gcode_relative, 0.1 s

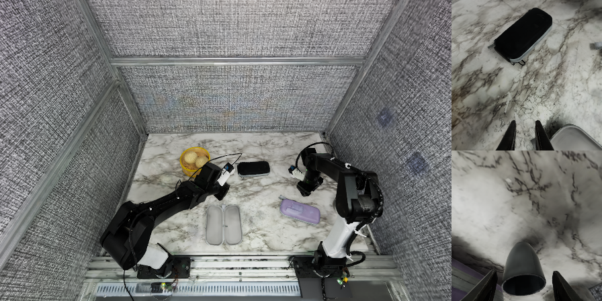R 319 -335 46, -3 -16 -99, 61 -79 10, 56. L 309 62 126, 50 -50 -71, -71 -70 0, 20. Camera -125 60 905, 63 0 -77, 0 -100 -1

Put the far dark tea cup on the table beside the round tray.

T1 G91 G1 X-1.1 Y-0.5 Z13.3 A0.0 B0.2 C0.0 S57.7
T2 G91 G1 X0.0 Y0.0 Z0.0 A0.0 B0.0 C0.0 S19.8
